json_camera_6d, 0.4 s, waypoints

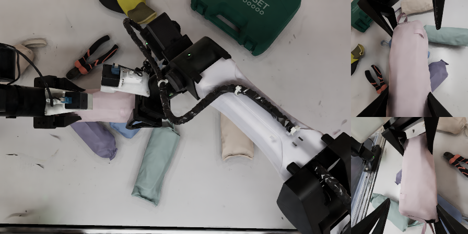R -94 -18 631, -67 39 63, -5 -87 49, 77. L -206 -27 641, 62 2 78, 0 100 -2, 50. Camera 737, 0 -21 -98
{"right": {"position": [-0.094, -0.018, 0.631], "rotation": [-0.738, -0.299, -0.605, -0.048, -0.871, 0.489], "gripper": 0.077}, "left": {"position": [-0.206, -0.027, 0.641], "rotation": [0.785, -0.009, -0.620, -0.004, 1.000, -0.021], "gripper": 0.050}}

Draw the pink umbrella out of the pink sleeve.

{"right": {"position": [-0.095, -0.022, 0.634], "rotation": [-0.742, -0.287, -0.606, -0.040, -0.884, 0.467], "gripper": 0.077}, "left": {"position": [-0.206, -0.027, 0.641], "rotation": [0.785, -0.009, -0.620, -0.004, 1.000, -0.020], "gripper": 0.010}}
